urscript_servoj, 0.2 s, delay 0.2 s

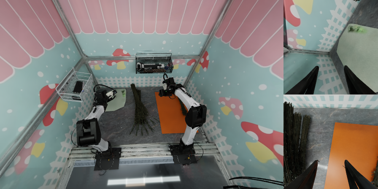R joints 12 108 100 -52 -6 6, 459 -193 187, 47 20 -86, 15 -98 -15, 65. L joints 6 89 58 6 2 67, 475 355 201, 90 8 -43, -35 -45 -82, 63. Camera -126 55 884, 65 -4 -76, -5 -100 2
servoj([0.2103, 1.8764, 1.7434, -0.9067, -0.1055, 0.1031]) # right
rq_move(77) # right
servoj([0.1070, 1.5604, 1.0104, 0.1119, 0.0329, 1.1620]) # left
rq_move(83) # left

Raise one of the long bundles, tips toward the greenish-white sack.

servoj([0.3422, 1.8768, 1.7754, -0.8688, -0.0385, 0.2120]) # right
rq_move(74) # right
servoj([0.1265, 1.6054, 1.1529, -0.0094, 0.0666, 1.3742]) # left
rq_move(107) # left
